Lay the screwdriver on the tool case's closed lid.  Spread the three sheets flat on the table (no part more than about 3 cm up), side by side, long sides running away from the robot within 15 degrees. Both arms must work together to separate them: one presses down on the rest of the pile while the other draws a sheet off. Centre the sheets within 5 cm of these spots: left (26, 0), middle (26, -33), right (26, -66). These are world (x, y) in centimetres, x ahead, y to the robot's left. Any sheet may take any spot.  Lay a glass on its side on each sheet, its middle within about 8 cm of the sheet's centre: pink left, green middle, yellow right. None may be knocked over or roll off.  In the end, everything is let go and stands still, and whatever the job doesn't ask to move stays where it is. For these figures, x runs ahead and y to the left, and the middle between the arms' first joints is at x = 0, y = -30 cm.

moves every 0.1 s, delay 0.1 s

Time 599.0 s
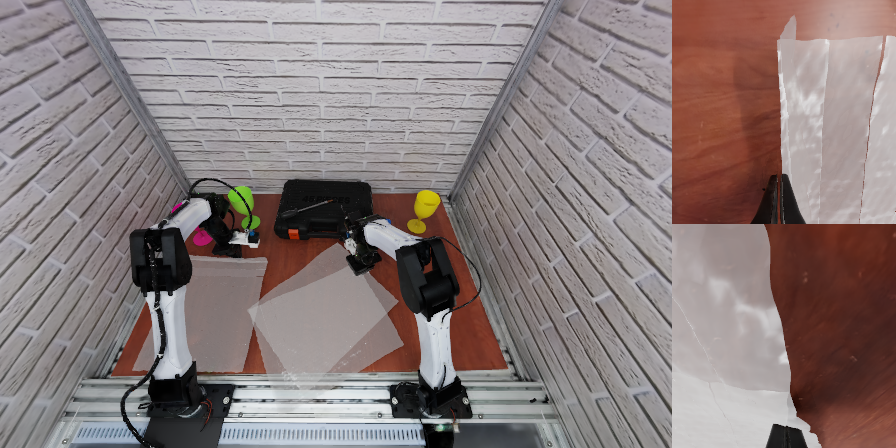C550 R528699358501600497589501546000 L420695371528594482496482402002

R500507499
R500503499500500501500 L500500501501499501537
R500498499501501501500 L500500502501499501537
R500485500504500502500 L500489494496499500524
R499473500507500503500 L500478487491499500500
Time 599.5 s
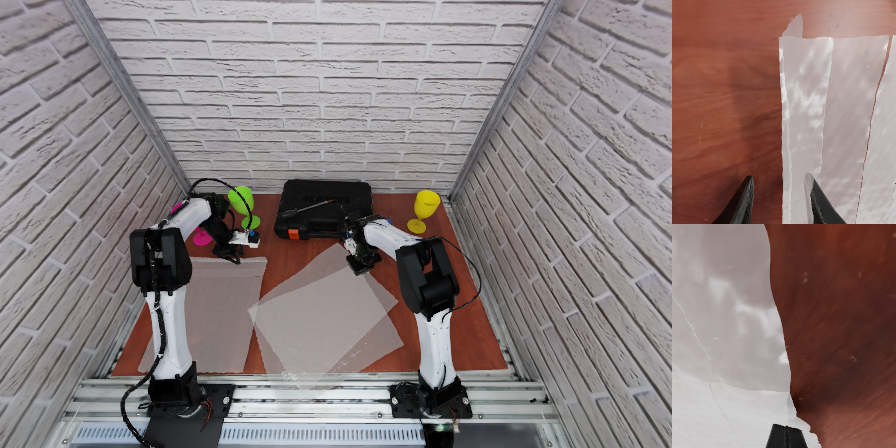C550 R528699358501600497589501546000 L420695371528594482496482402037

R499467499509500504500 L500469503505500500495
R499462499509500504500 L500470520519500500495
R499465500508500504500 L499480524528500501495
R499472500506500503500 L498485530536500501500
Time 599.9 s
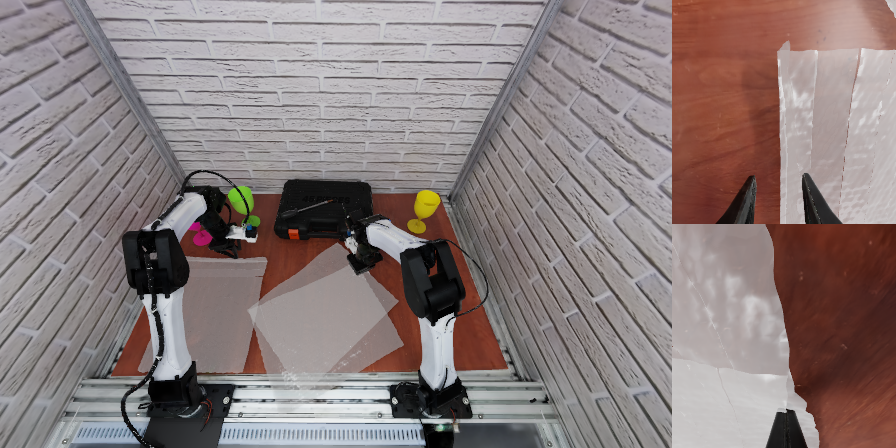C550 R528694359498600503589500546000 L420685373528596492496493400032

R500480498504500502500 L498491524536500501500
R501483497503500502500 L498494521535501501500
R501483497503500502500 L497494517534501501500
R501482497503500502500 L496492515534501500500
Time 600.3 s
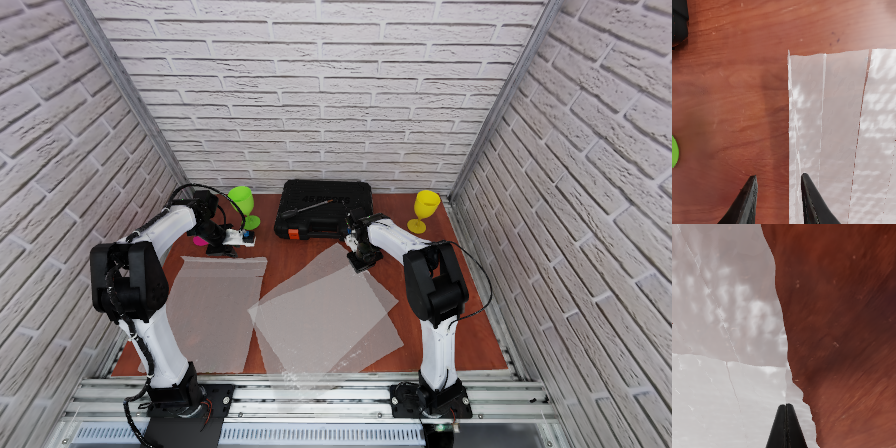C550 R528693359498600504589500546000 L420683371528594518496520402032

R500483498 L496490513534500500500
R500487498 L496488513534500500500
R501495497 L497496510527500501500
R501501496 L497504506521500500500
